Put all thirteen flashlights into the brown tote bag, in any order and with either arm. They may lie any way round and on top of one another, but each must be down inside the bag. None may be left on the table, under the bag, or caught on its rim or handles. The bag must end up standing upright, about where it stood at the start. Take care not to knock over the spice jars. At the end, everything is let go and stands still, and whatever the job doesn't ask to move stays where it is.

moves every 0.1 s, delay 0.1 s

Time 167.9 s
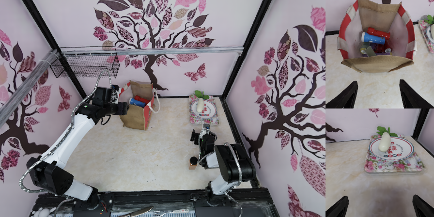C550 R561706373507533594600502492094 L444655382523569568597489478066

L494484495506499501500
L494483496506499500500
L495483496506499500500
L496488498504499500500
L498496500
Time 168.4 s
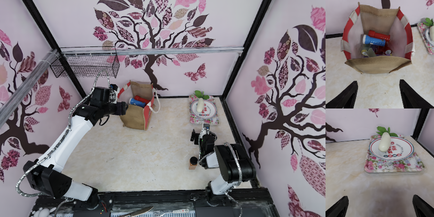C550 R561706373507533594600502492094 L443650381523565572597490478066

L499502501
L500503501
L500504501
L500503501
L500503501
L501503501
L501503501
L501503501
L500503501
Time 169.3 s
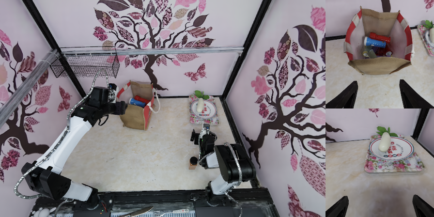C550 R561706373507533594600502492094 L443650381522565572597490479066

L500502500
hold
hold
hold
hold
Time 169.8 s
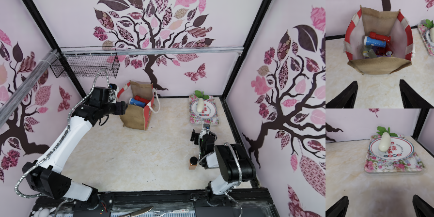C550 R561706373507533594600502492094 L443651381522566572597490479066

hold
hold
hold
hold
hold
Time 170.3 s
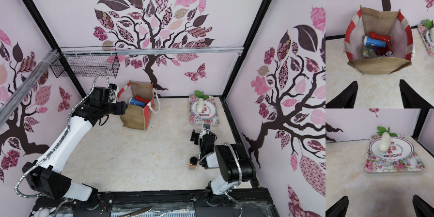C550 R561706373507533594600502492094 L443651381522566572597490479066

hold
hold
hold
hold
hold
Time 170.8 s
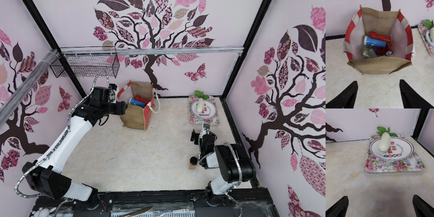C550 R561706373507533594600502492094 L443651381522566572597490479066

done
